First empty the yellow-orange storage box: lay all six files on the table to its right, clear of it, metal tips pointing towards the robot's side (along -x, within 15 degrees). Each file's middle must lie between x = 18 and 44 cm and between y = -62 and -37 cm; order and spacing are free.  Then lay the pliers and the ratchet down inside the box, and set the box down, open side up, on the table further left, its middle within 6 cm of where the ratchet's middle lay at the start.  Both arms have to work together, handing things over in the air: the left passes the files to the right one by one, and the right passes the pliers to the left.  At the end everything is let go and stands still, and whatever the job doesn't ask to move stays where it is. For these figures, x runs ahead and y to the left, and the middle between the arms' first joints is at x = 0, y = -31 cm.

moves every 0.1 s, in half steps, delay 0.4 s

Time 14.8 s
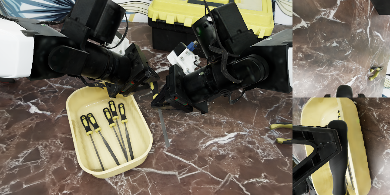C552 R507592317430571513572569509003 L502587331562570534571431513036

R544534523504508451498 L439556493482490557500
R546540518502508447498 L433566491480488562500
R547540515501508445498 L431568485478488563500
R548538517501508444498 L430562483479490565500
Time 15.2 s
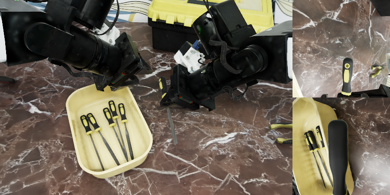C552 R512594321442580518581558507003 L497581330555576536577438515036

R548536517501508445498 L431556485480490562500
R539528512500506459498 L442548485484492550500
R538526508500504463498 L445544482486492545500
R536522509501504465498 L447540483487494542500
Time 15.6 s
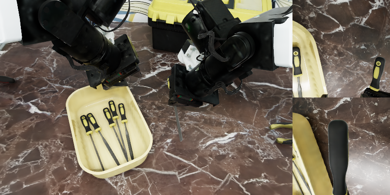C552 R517598323463591521593537503003 L490586331533589533588459523036

R528520510500504468498 L453536487486494540500
R525520509500504470498 L457532490487492538500
R525518507499504472498 L458532487488492535500
R525518507499504472498 L457532485488492535500
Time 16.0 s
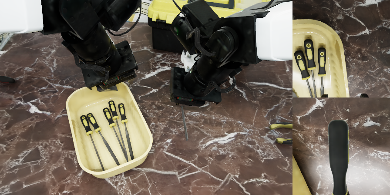C552 R521600325480595522598520500003 L485589330516594530593476527036

R525518507499504472498 L457532485488492535500
R520516507500504478498 L462528487489492531500
R516512502499504483498 L467524488491494525500
R512508502499504487498 L471520486493494520500
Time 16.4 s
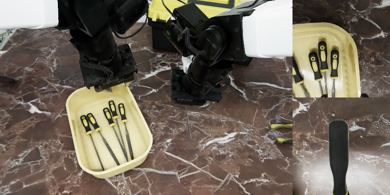C552 R524602326492597523600509499003 L483591331505596528595487529036

R507508501499502492498 L475518487492496516500
R504508500497502493498 L478518488493496516500
R504510500497502493498 L479518487493496514500
R504508500498500494498 L483516490495496513500
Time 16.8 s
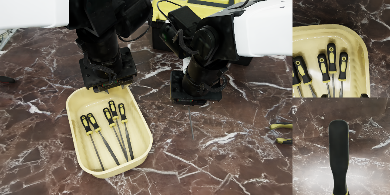C552 R526603327498597524600502498003 L481592330498596526595494530036

R504504498 L488512492495498509500
L492506497
hold
hold
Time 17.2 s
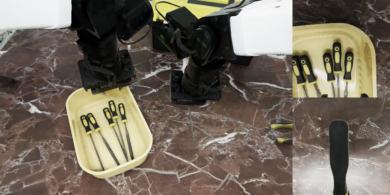C552 R526604327501597523600500497003 L479594329493597524595499531036

hold
hold
R500514500 L496522521
R500526500 L488544539502498499500
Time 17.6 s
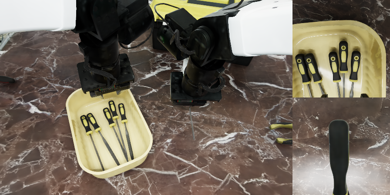C552 R526604327501597523600499497003 L478595329491597523595502531036

R500538500 L485560554
R501552497 L485576552
R501558497 L487586542
R500550500 L493576531
R498546501 L498568520
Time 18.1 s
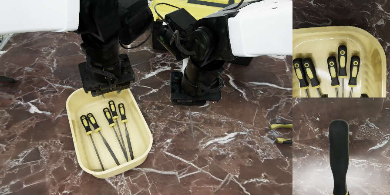C552 R526605327501597524600500497003 L477599333490597523594501534036

R499544503 L503560514503504497500
R499540503 L503548507
R500536500 L502540504
R500524500 L499524503
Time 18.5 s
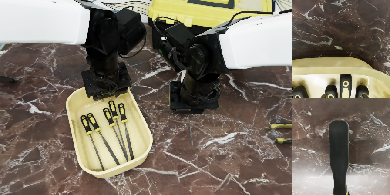C552 R526612327502597522600499497003 L475610338489597522594503534036

R502516499 L498516501
R501514497 L497514499
R503514497 L495514498
R505512496 L494514496
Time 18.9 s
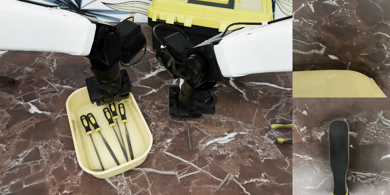C552 R526616327501597523600499497003 L475615339490597523594501534036

R503508497 L494514496
R502504499 L495512498
L497508499
R500502500500500500520 L499504498497502499464
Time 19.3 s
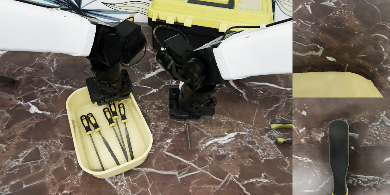C552 R526618327501597523600499497003 L475616339491597524594501534036

R499502498500500500520 L501502497497502499464
R501502497500500500514 L501502497497502499485
L501502497497500499485
L501500497499500498485
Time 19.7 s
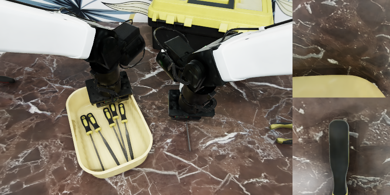C552 R526618327501597524600499497007 L475617339491597524594501533016

hold
R499464498 L501458497
R499428498498500501500 L501414497
R492396492498498512516 L507372497501500493490
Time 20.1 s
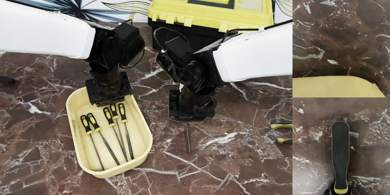C552 R526618327501597524600500497022 L475617339491597524595501533015

R481370491502494525516 L518340501507502486490
R475378480502490536509 L530352494511504474490
R472398473497488540500 L541382485511506463490
R470420469496488543500 L552424479510510457490
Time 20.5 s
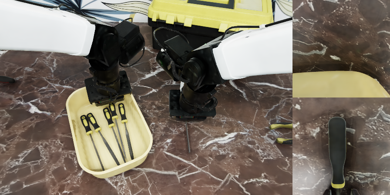C552 R526614327502598522600499498029 L475612339491597521595502532015

R465432467494486544500 L561448479511512452490
R464434465495484545500 L567462485514512449490
R464436465496484547500 L576460495518512445490
R463436468498484548500 L583452503523510441490
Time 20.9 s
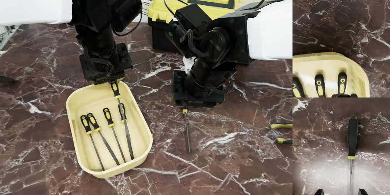C552 R523599324484596523599516501037 L480595338505597525594487530015

R459434469499484550500 L588446505524510438490
R453436474502484551500 L593440505525510435490
R448440478502486551500 L593438505526510433490
R442458485502488551500 L585436506525508440490
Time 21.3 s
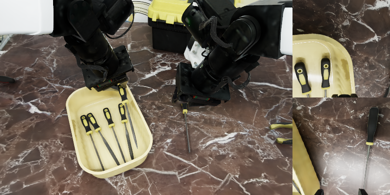C552 R521593320466592518594534505037 L486596334526593526591468526015

R439470493502490547500 L575432510524506447490
R443476498502494542500 L568428513522506454490
R448476506504496535500 L550432512518504465490
R456478509503498529500 L536436509515502472490
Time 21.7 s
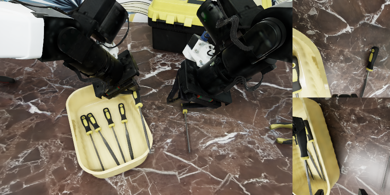C552 R516589316447584514585552509037 L494597333547583529582446520015

R463480509504498524500 L529442508513500479490
R466488506502498521500 L523446503512500482490
R467492503501498519500 L519450503511500485490
R467494503501496517500 L518452501512500487490
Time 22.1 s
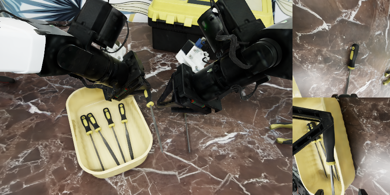C552 R511590316436576513577563510037 L500595334558575531575436517015

R469492504501496517500 L516456502510502487490
R475488502502496514500 L512472502506500493490
R478484500501496513500 L505490502
R482480499500496511500
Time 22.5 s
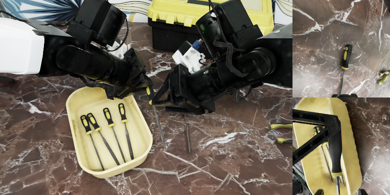C552 R508591316433573514574567509037 L501592334561572534572432515015

R484482498500496511500
R484482498501498508500 L500500504
R484482498501498508500 L500500504
R487484499501498508500 L500500504
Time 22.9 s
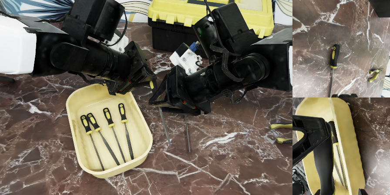C552 R507592317431571513572569509037 L503589334563569535570429513015

R491486499500498506500 L500500504
R494490502
R499492503
R499492503
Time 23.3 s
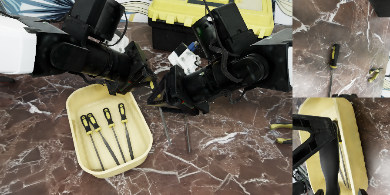C552 R506591316429569513571570509037 L503589334563569535570429513015

R500494504 L498506501
R500494504 L497508499
R500494504 L497506499
R500494504 L498506501
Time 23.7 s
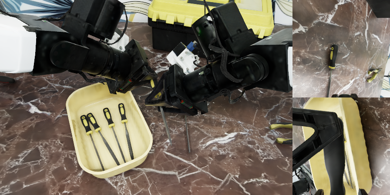C552 R505591316428568512569571510037 L503588334564568536569429513015

R501496502 L498506501
L498504501
L500504500
hold
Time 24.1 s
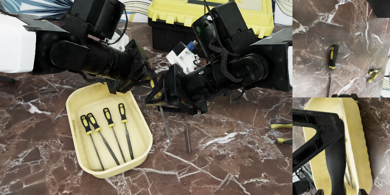C552 R505590317428568512569572510037 L503588334563569535569429513015

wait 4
R500500500502500499462
R500500500502500499462
R502500499502500499485
hold
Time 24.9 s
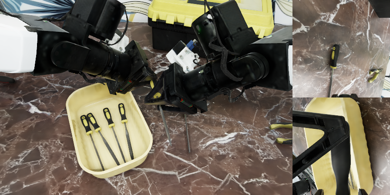C552 R505590317428568512569572510037 L503588334563569535570430513015

hold
hold
L500500500502502499514
L500500500502502499510
